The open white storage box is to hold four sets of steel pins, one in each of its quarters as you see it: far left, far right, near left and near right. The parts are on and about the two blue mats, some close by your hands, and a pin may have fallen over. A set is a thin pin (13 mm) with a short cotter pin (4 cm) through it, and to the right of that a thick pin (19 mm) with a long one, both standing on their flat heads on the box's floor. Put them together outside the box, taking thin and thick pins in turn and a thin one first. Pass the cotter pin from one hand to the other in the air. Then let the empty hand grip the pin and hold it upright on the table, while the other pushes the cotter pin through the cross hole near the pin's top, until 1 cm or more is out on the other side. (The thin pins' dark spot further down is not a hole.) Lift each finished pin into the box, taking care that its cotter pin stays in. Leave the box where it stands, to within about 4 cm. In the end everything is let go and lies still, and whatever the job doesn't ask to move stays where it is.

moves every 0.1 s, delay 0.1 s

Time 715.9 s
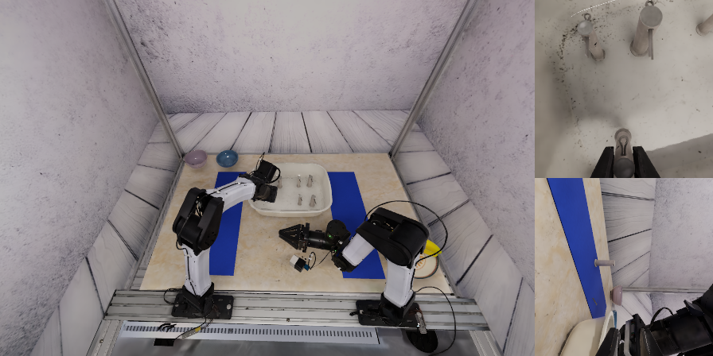C549 R507681344402503521498400502014 L496696398515586548596499471013

L497517495
L497516495
L496514495
L497513494498500502516
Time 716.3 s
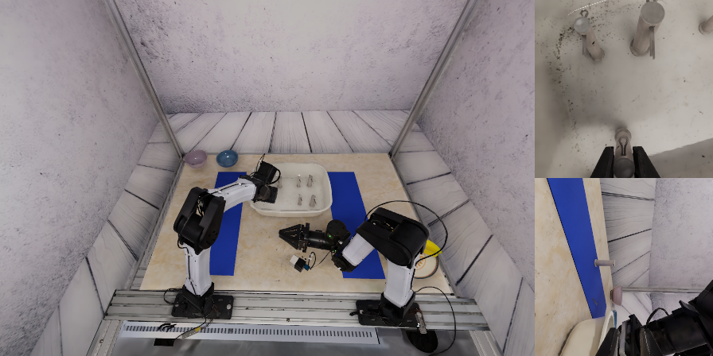C549 R507681344402503521497400502014 L496698398515586548596499471013

L497511494498500502516
L496511494498500502514
L495512493497500502500
L494513492497499503500
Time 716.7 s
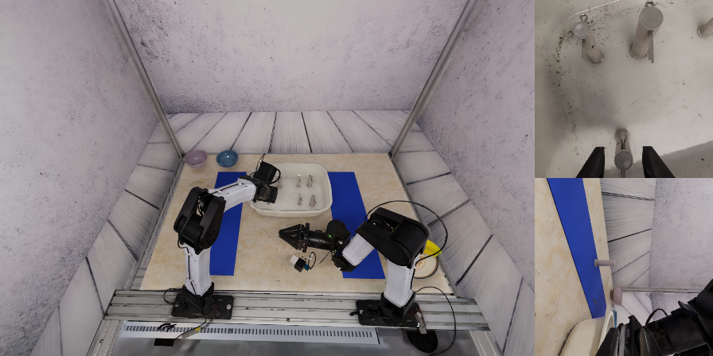C549 R507681344402503521497400502014 L497698399516585549596499471028

L495511493497500503500
L496500495498499502500
L497489497
L498473498
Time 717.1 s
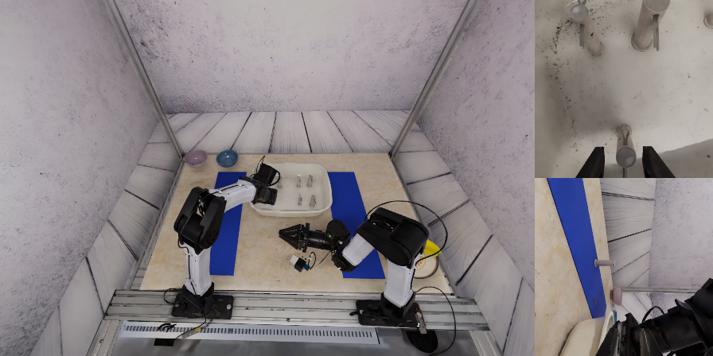C549 R507681344402503521497400502014 L496700397515587547596499471028

L499457500
L486445502497495500500
L471442500492490500500
L458451495488486500500
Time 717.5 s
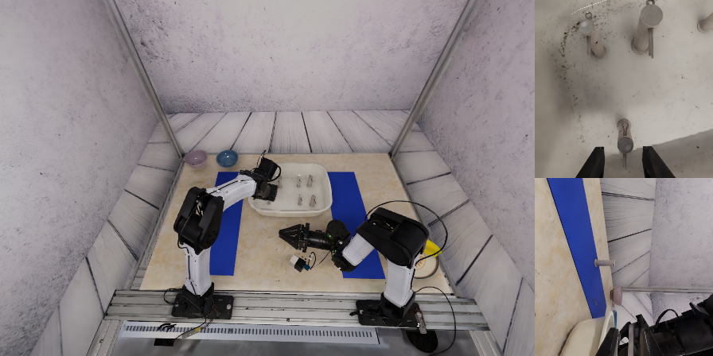C549 R507681344402503521497400502014 L495693398513589545596500472028

L449462491485484500500
L459476486486488500500
L462486484485488500494
L462493486485488499494
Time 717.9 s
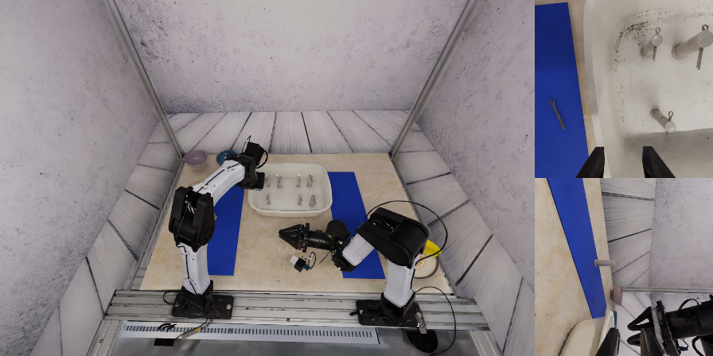C549 R507681344402503521497400502014 L481683399506593537599499487027

L467497489487490499500
L465509493486488499500
L467519493484488499500
L474518495486490499500
